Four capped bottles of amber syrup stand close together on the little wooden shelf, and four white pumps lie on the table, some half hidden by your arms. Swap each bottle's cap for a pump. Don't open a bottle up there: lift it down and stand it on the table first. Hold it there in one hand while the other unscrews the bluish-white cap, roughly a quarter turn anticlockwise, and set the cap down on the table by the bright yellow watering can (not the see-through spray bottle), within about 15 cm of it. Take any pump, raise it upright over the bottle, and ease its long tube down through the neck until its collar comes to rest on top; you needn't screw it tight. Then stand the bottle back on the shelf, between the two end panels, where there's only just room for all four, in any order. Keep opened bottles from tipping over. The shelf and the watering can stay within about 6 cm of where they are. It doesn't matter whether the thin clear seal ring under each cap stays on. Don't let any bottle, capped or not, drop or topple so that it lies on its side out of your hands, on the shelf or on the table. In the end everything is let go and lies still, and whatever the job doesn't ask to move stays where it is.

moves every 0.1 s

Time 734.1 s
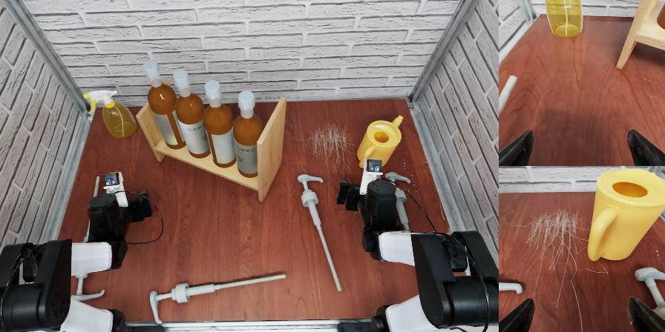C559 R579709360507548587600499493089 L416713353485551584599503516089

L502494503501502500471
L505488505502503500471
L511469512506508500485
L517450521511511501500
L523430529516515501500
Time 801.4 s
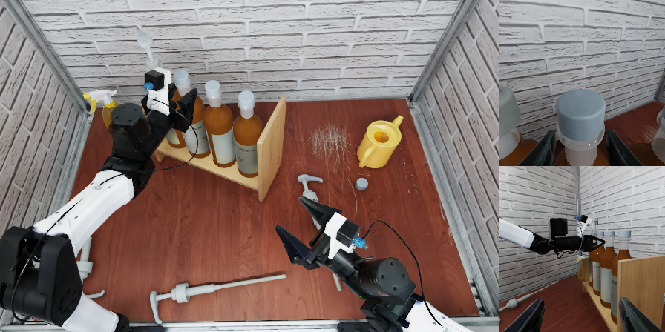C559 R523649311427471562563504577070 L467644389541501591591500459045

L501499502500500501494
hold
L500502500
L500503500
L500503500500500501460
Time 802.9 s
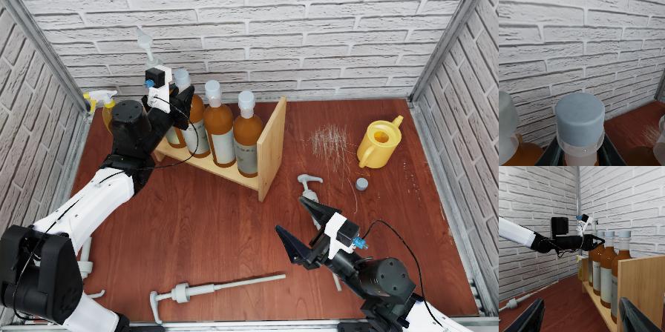C559 R523649311427471562563504577070 L467644390541502591591500459029

L498437494518500495490
L497437493519500495490
L497437493519500495490
L497437492519500495490
L497437492519500495490
L498438492519500495490
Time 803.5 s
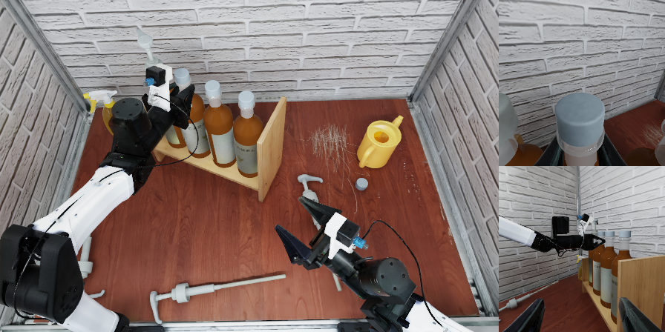C559 R523649311427471562563504577070 L467644390541504591591500459029

L495439486519500495490
L492440480519500495490
L486441467519500495490
L480442453519500495490
L481442456519500495490
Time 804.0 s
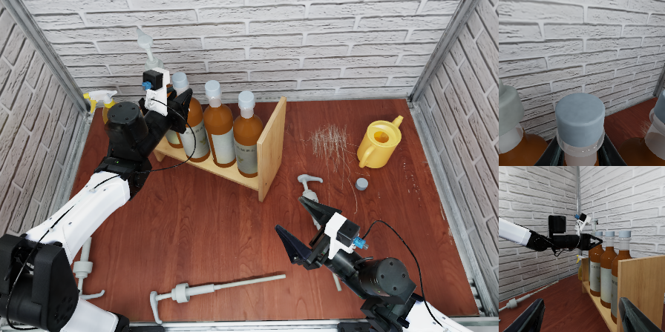C559 R523649311427471562563504577070 L465644385541505591591500459029

L483442461519500495490
L482443461520500495490
L479443452521501495490
L482443456521501495490
L484443460521501495490
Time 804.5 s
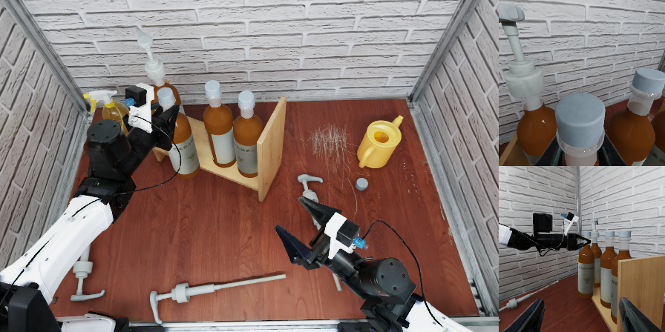C559 R523649311427471562563504577070 L459644374540508591592499460029

L491447464521507496490
L495450460521514496490
L508454456520521496490
L523452453522526496490
L526441460526522495490
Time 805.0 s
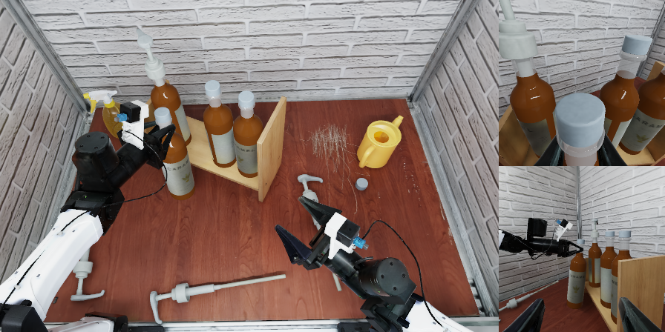C559 R523649311427471562563504577070 L458652366551517584586495449029

L522431467529517494490
L514426474530511494490
L507425479530507493490
L504426481530505494490
L504428483529505494490
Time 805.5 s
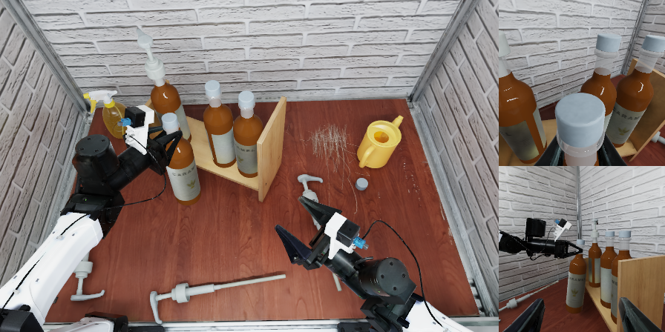C559 R523649311427471562563504577070 L462650362559515579581494441029

L503431484529504494490
R498500500498502498493 L514443480526509494490
R496500500496504496493 L524458477522513495490
R496499501496506494500 L530472477518515496490
R497501504494510492500 L535483474514517496490
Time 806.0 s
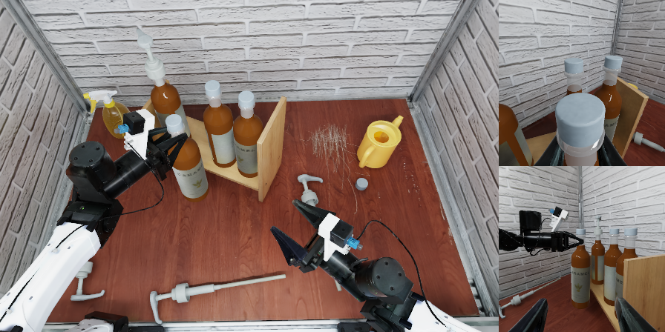C559 R520649309426476562563504577064 L469644354569506572572498431029

R498504507492513490500 L535488473513517497490
R497505507490514489500 L534487473513517497490
R497506509490516488500 L532485472515516496490
R496509510489517487500 L531483471516516495490
R495511511488517486500 L530484470516516495490
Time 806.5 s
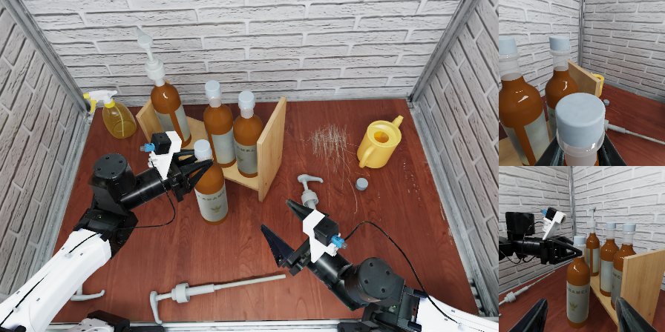C559 R516646308431489571571504570064 L483651342584508553554494416029

R494510510488517486500 L529487469514517495490
R494506509488517488500 L528489468513518495490
R494505507488517490500 L525491470513517495490
R491505506487518490500 L526495471512517495490
R489505504487518490500 L527499471511518495490
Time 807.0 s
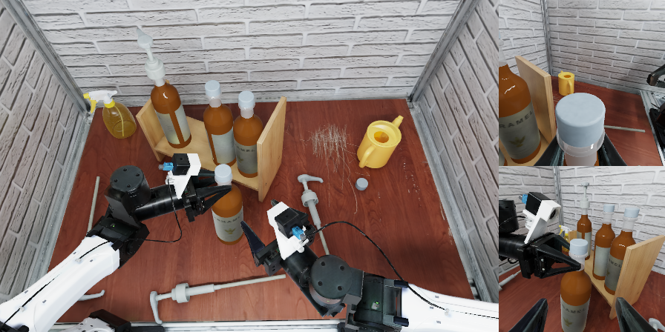C559 R507645309442510581581500558064 L494655329595507532532493406029

R493504504488517492500 L524499478511515495490
R494504504488518493500 L518508487510511495490
R496507504487518492500 L511517496509506495490
R497508503489516493500 L507520503507502496490
R501511504487517492500 L504519506506499497490
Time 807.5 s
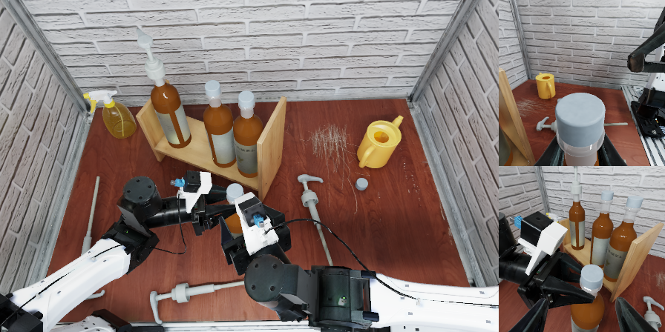C559 R499643309456526586589501545064 L499661322598505518519495402029

R505513505486517491500 L504514506507499497490
R506511505488515493500 L503506506508499496490
R509514504489514493500 L503504507507499496490
R513517505489514492500 L503505506505499498490
R512512505492511493500 L502508506503498499490
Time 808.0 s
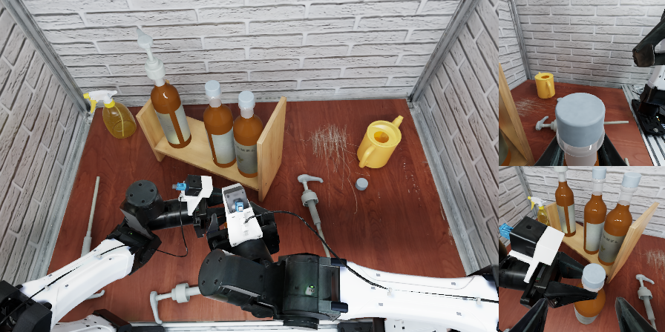C559 R496644310470542586595502532064 L499663322598503518518496402029

R513511505496508495500 L502511505502498500490
R514510503498506495500 L502514505500498500490
R511507504499505497500 L502517505499498501490
R509505504500504497500 L502520505498498502490
R507503504500504498500 L502520506498498502490
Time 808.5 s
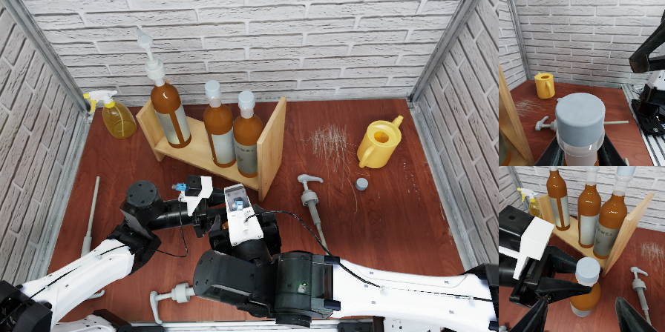C559 R498647310474546585596500529064 L499663322598503518518497402029

R505502504501503498500 L502520506498498502490
R503501503 L502520506498498502490
R502499502 L502520505498498502490
R501499502 L502520505498498502490
L502519506497498502490
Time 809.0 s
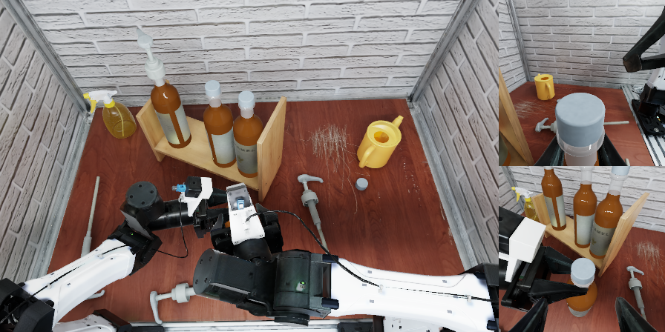C559 R499647310477546586596498527064 L499663322599502517517498401029

L501519506496498502490
L500518505495498503490
L499518504494497504490
L499518504494497504490
L498518504494497504490
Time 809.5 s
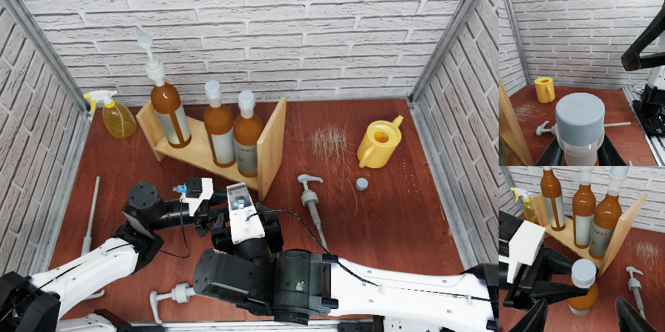C559 R500647311477545586596498526064 L500663322599500516516500401029

R499502503 L499511504496497503490
R498504507 L499505504499498501490
R497509516 L499505503
R495515522 L499505503
R493520526 L499505503
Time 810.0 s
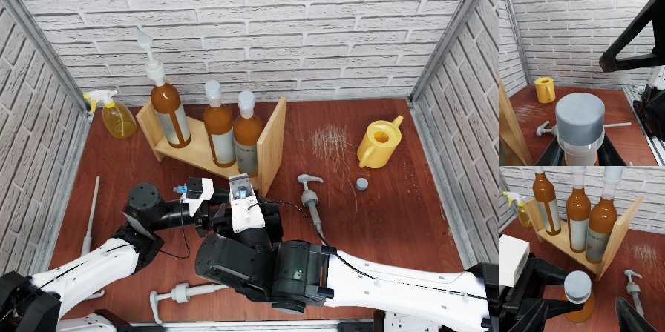C559 R500648317481544588597498523064 L500663322599500517517500401029

R489520525498496500500 L499505503
R487517519498495501500 L499505503
R486515513498494501500 L499505503
R488510505498494501488 L499505503
R490508500498495501488 L499505502
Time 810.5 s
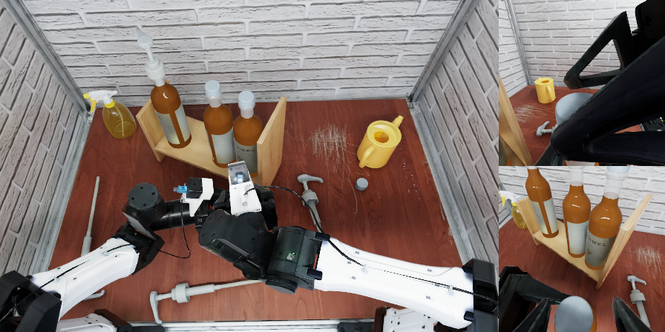C559 R499652325480544587597498523055 L500663322599500517517500401029

R492507498499496500494 L499505502
R494508497498496500500 L499504502
R495508497498496499500 L499504502
R495509497498496499500 L499504502
R496507497498497499489 L499504502
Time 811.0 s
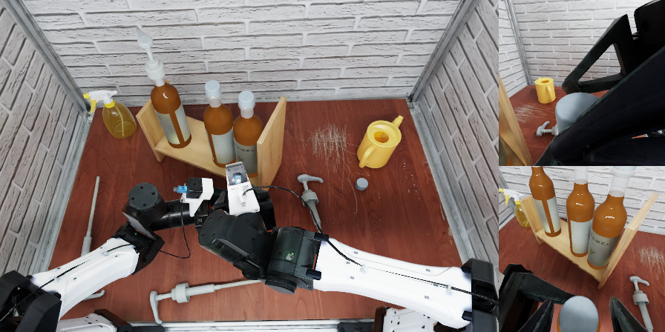C559 R498653324478545587597498525050 L500663322599500517517500401029

R497504498499498500489 L499504502
R499501499500499501494 L499504502
L499504502
L499504502
R501497500 L499504502
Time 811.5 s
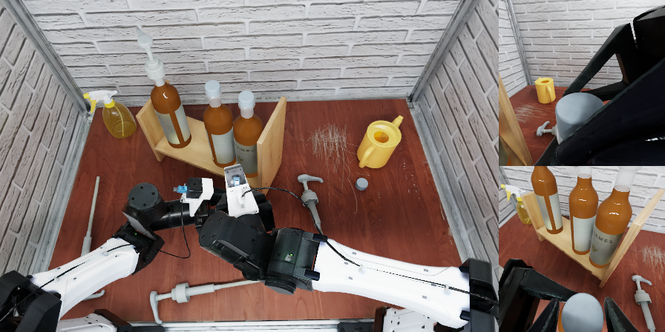C559 R497655324477546586596498527042 L500663322599500517517500401029

R501497500500500501460 L499504502
R501497500500500500460 L499504502
R501497500500500500469 L500504501
R501497500500500500469 L500504501
R501497500500500500469 L500504501
R500497499500492500490 L500504501
R499498499500483500490 L500504501
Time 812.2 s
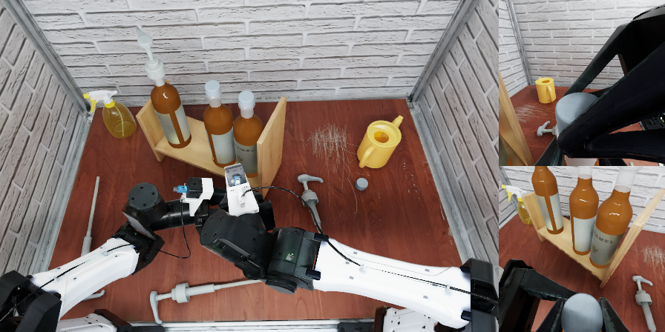C559 R497655324474546585596499529031 L500663322598500517517500402029

R498498498500475500490 L500504501
R498498497501472499490 L500504500
R497498497502471498490 L500504500
R497498497502471498490 L500504501
R497498497502470498490 L500504501
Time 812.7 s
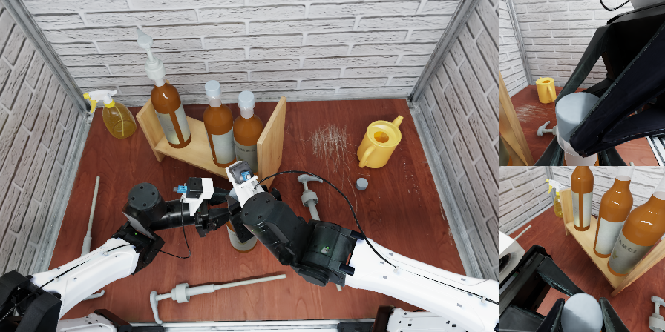C559 R497655324447547571580501560031 L500663322598500517517501402029

R498498496502470499490 L500504500
R498498496502470499490 L500504501
R498498496502470500490 L500504500
R498498495502471500490 L500504500
R499498495502471500490 L500504500
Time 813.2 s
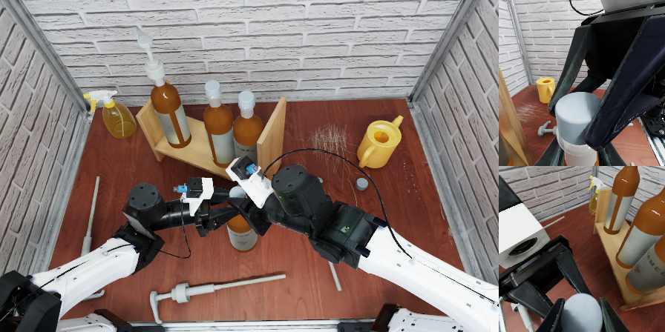C559 R496654324425547546553502585031 L500663323598500518518501402029

R499498495502471500490 L500504500
R499498495502470500490 L500504500
R499498495501470500490 L500504500
R500498495501470500490 L500504500
R500497495501470500490 L500504500
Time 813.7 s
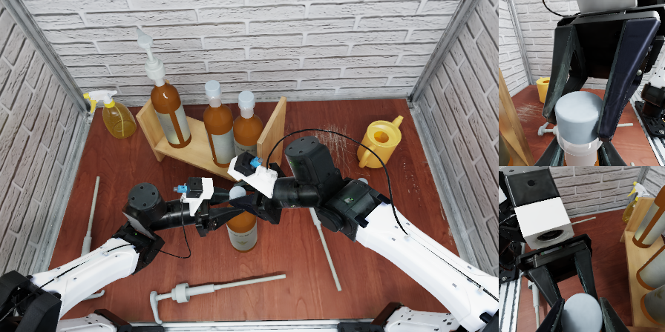C559 R496654323413546516520502598031 L500663323598500518518501402029

R500497495501470500490 L500504500
R501497494501470500490 L500504500
R501497494501470501490 L500504499
R502501493500470500490 L500504497
R503503492499470500490 L501504496
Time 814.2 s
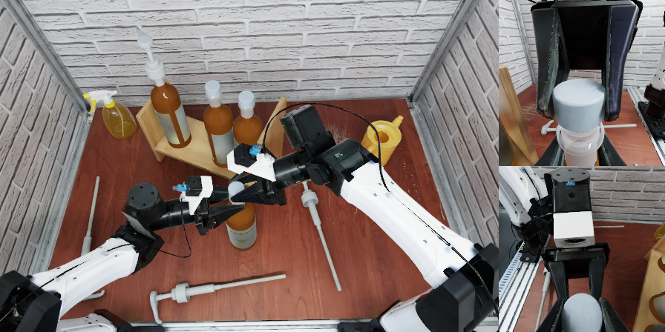C559 R495651324412545486484501599031 L499663324598500521521501402029

R504499492499478500490 L501504495499503501490
R505495491498486500490 L502504493499504501490
R508489491498493501490 L503504492499504501490
R509486493496496501490 L503504492499504501490
R508488495495497501490 L503504492499504501490
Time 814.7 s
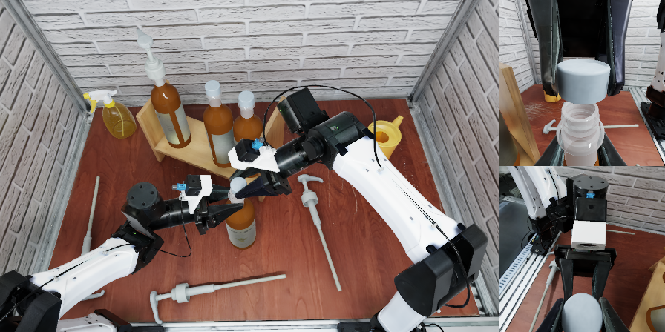C559 R497647324415546476471496596031 L499663325598500522522501402029

R506491495494497500490 L503504492499504501490
R504495495493497500490 L503504492499504501490
R504497495492498500490 L503504492499504501490
R504497496492498500490 L503504492499504501490
R504496497492498501490 L503504492499504501490
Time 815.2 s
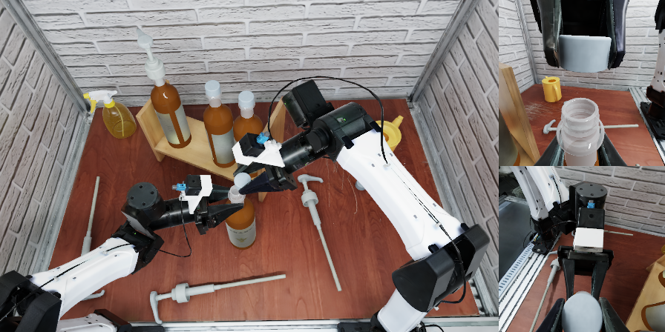C559 R499644324415547476471495595031 L499663325598500522522501402029

R503496497493498501490 L503504492499504501490
R502499496493498501490 L503504492499504501490
R500500495493498501490 L503504492499504501490
R499501496493498501490 L503504492499504501490
R499501497493498501490 L503504492499504501490
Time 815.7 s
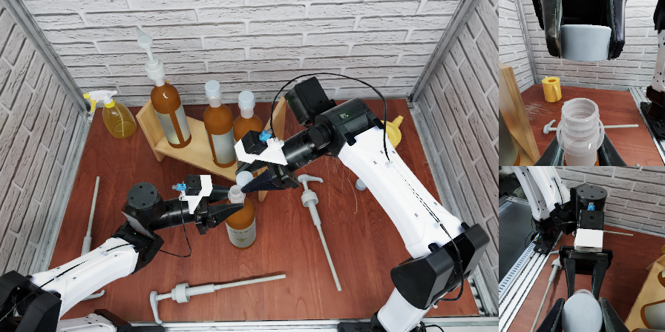C559 R500643324415547476470496595031 L499663325598500522522501402029

R499501497493499501490 L503504492499504501490
R499501497493499501490 L503504492499504501490
R499501497494499501490 L503504492499504501490
R499501498496499501490 L503504492499504501490
L503504492499504501490
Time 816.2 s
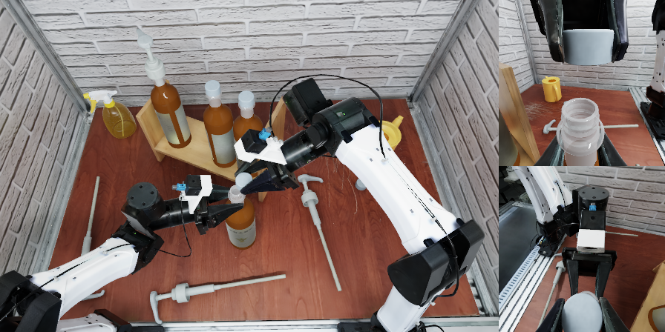C559 R500643323415545472469501595031 L499663325598500522522501402029

L503504492499504501490
L503504492499504501490
L503504492499504501490
L503504492499504501490
R506502502500503499490 L503504492499504501490
R512504504500505499490 L503504492499504501490
R525509507500510499490 L503504492499504501490
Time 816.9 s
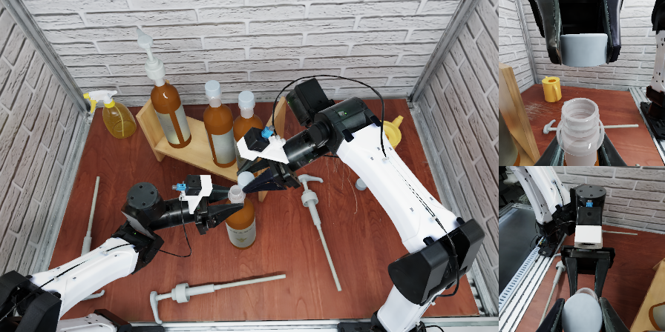C559 R502645325415545473471503596031 L499663325598500522522501402029

R535511507501513498490 L503504492499504501490
R536507506503513499490 L503504492499504501490
R536505508505514499490 L503504492499504501490
R536509509504515498490 L503504492499504501490
R540514511503516497490 L503504492499504501490
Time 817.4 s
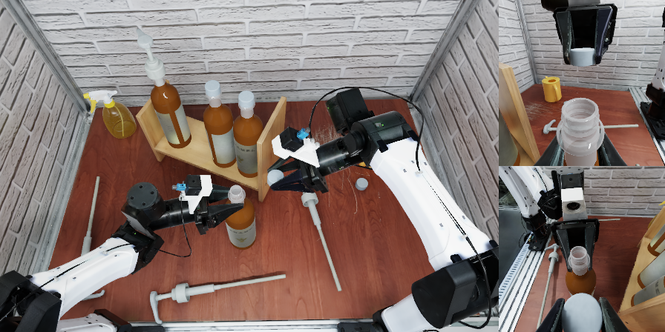C559 R517648328411545489490504599031 L499663325598500522522501402029

R529511508503512497490 L503504492499504501490
R529512508503512496490 L503504492499504501490
R532513509503513496490 L503504492499504501490
R539517510502516496490 L503504492499504501490
R531512508502513496490 L503504492499504501490
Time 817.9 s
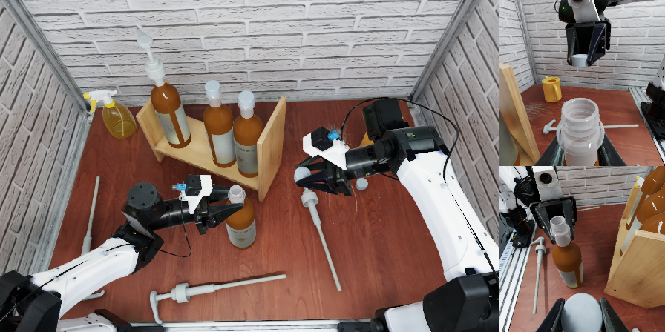C559 R531653333411546506509504600031 L499663325598500522522501402029

R529512507502512496490 L503504492499504501490
R531513508502513495490 L503504492499504501490
R539518509501516495490 L503504492499504501490
R544519510501518495490 L503504492499504501490
R542518511502517495490 L503504492499504501490
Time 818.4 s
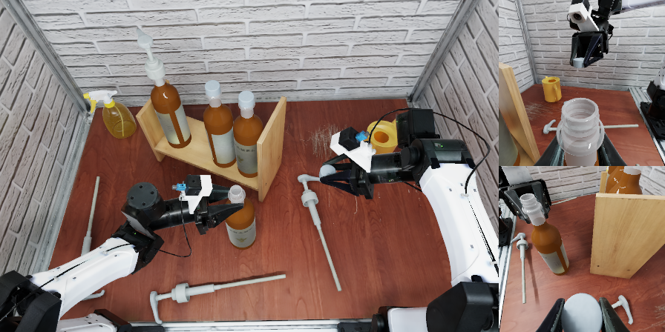C559 R545658337415548522528504596031 L499663325598500522522501402029

R541518511502517495490 L503504492499504501490
R540518512501517495490 L503504492499504501490
R541519512501517495490 L503504492499504501490
R540519513500517495490 L503504492499504501490
R540521514500517495490 L503504492499504501490
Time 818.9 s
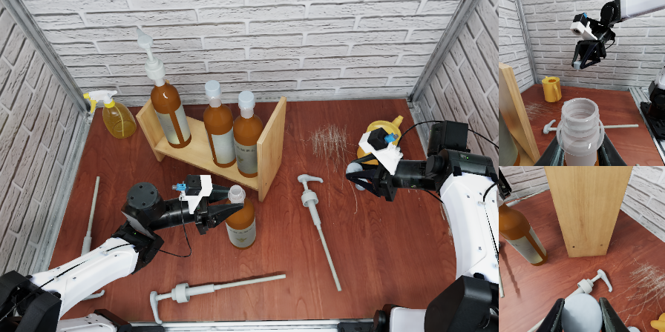C559 R561664343423550540548504587031 L499663325598500522522501402029

R539522515500518495490 L503504492499504501490
R539523516500518495490 L503504492499504501490
R540524518500518495490 L503504492499504501490
R541524520500519495490 L503504492499504501490
R541526521499519495490 L503504492499504501490
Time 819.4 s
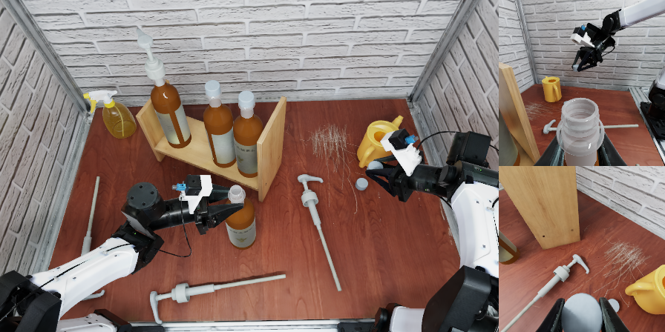C559 R576671348435552555566503575031 L499663325598500522522501402029

R541529522498519496490 L503504492499504501490
R541530523498520496490 L503504492499504501490
R541530523499520496490 L503504492499504501490
R530522517499515496490 L503504492499504501490
R530521519500515495490 L503504492499504501490
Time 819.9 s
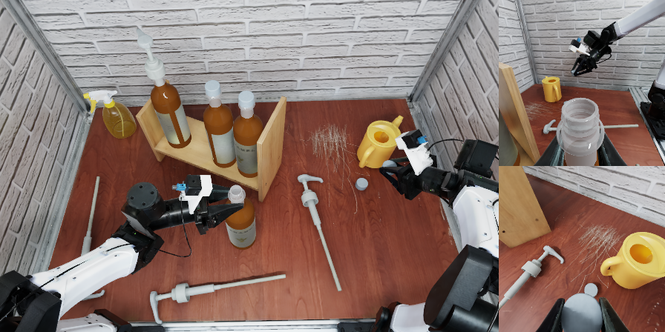C559 R588681355448555565580504560031 L499663325598500522522501402029

R533523521500517495490 L503504492499504501490
R538529522499519496490 L503504492499504501490
R531524517498516496490 L503504492499504501490
R532523518499517496490 L503504492499504501490
R533523520500517495490 L503504492499504501490
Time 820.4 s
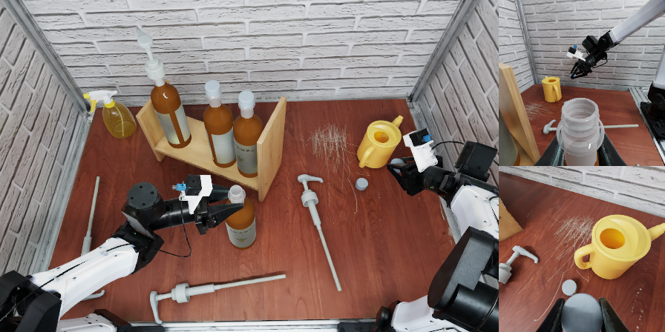C559 R597689362460557571588504547031 L499663325598500522522501402029

R537529523499520496490 L503504492499504501490
R531524518499516496490 L503504492499504501490
R531523518499517496490 L503504492499504501490
R533522520500518495490 L503504492499504501490
R537528523499520495490 L503504492499504501490
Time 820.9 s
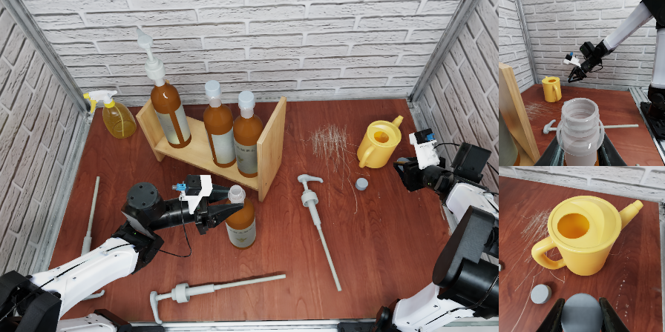C559 R607699368473561575595505531031 L499663325598500522522501402029

R530522518499517496490 L503504492499504501490
R530520520500517495490 L503504492499504501490
R531517523501518494490 L503504492499504501490
R534519526501518494490 L503504492499504501490
R528515522502515495490 L503504492499504501490
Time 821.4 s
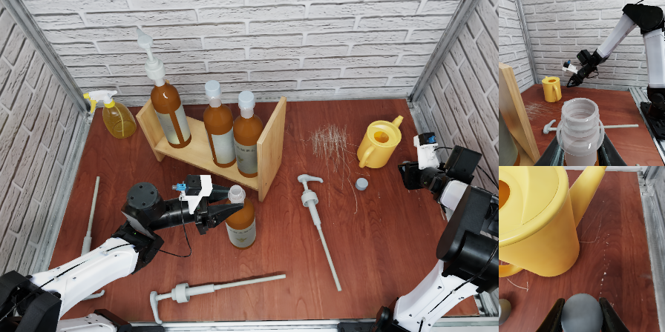C559 R616712374486566574599506513031 L499663325598500522522501402029

R522511518503512495490 L503504492499504501490
R517508516504510494490 L503504492499504501490
R514508515504508494490 L503504492499504501490
R512508514503507495490 L503504492499504501490
R511506512503506495490 L503504492499504501490
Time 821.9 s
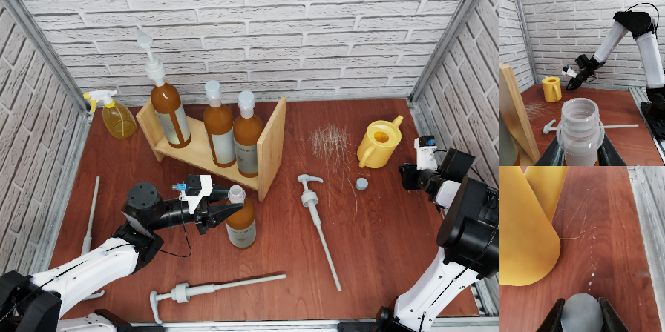C559 R619719376492567574600505505031 L499663325598500522522501402029

R510501511504505495490 L503504492499504501490
R508500510504504495490 L503504492499504501490
R507500510504504495490 L503504492499504501490
R506503509504503495490 L503504492499504501490
R506505508503503496490 L503504492499504501490
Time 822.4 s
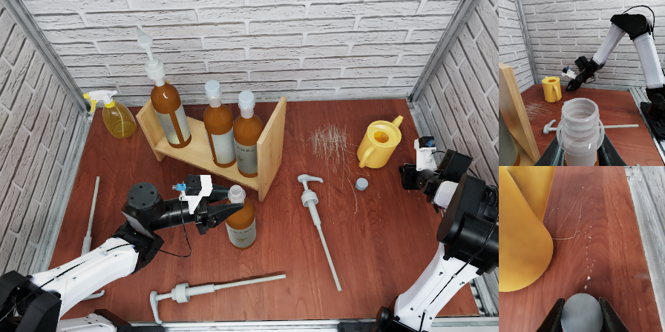C559 R620721377494567574600504504031 L499663325598500522522501402029

R505504507503503496490 L503504492499504501490
R504501506503503496490 L503504492499504501490
R504498506503503496490 L503504492499504501490
R504497505503503496490 L503504492499504501490
R504498505502503496490 L503504492499504501490
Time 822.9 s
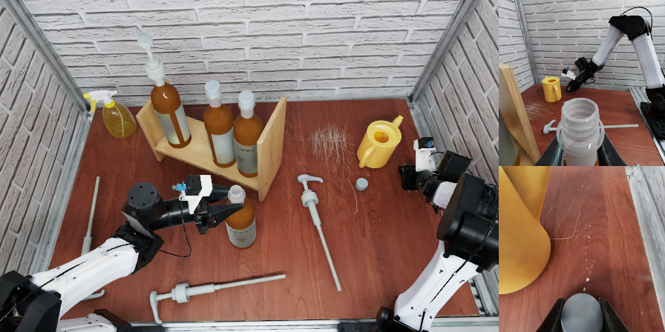C559 R621722378495566575600504504031 L499663325598500522522501402029

R504499504502503496490 L503504492499504501490
R503499503502503497490 L503504492499504501490
R502501501 L503504492499504501490
R501503499 L503504492499504501490
R500503498 L503504492499504501490
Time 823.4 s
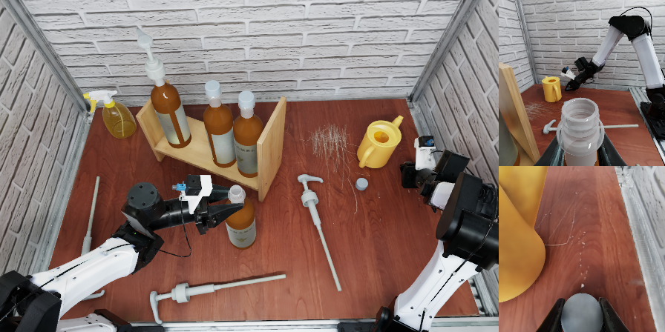C559 R622722379499564577600500501031 L499663325598500522522501402029

R499502499 L503504492499504501490
R499501499 L503504492499504501490
L503504492499504501490
L503504492499504501490
R499500500500499500521 L503504492499504501490
R499500500500499500521 L503504492499504501490
R499500500500499500519 L503504492499504501490
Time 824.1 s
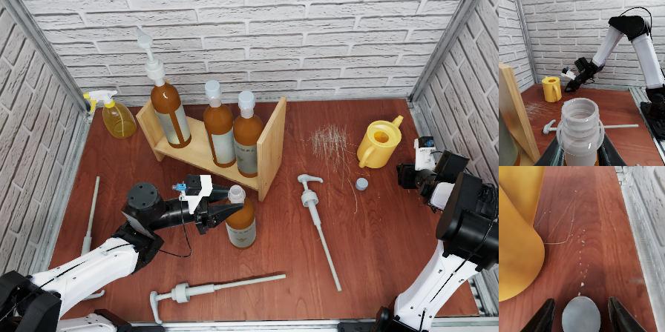C559 R622722379499564576600500501051 L499663325598500522522501402029

L503504492499504501490
L503504492499504501490
L503504492499504501490
R499494499 L503504492499504501490
R499488497 L503504492499504501490
R496471492498499500524 L503504492499504501490
R494453487498499500524 L503504492499504501490
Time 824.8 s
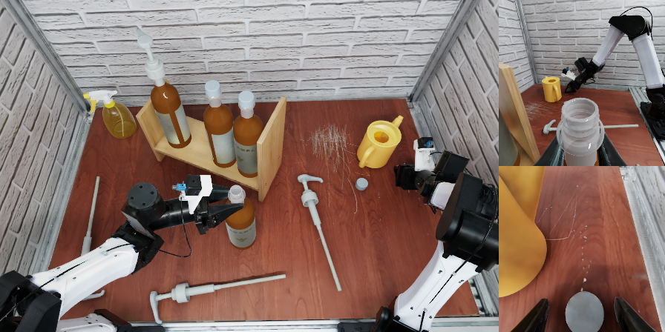C559 R621721377498567574600502501068 L499663325598500522522501402029

R484447483495497499512 L503504492499504501490
R475451481493496498500 L503504492499504501490
R467467477488494499500 L503504492499504501490
R475484481489496500500 L503504492499504501490
R475491481489498499500 L503504492499504501490
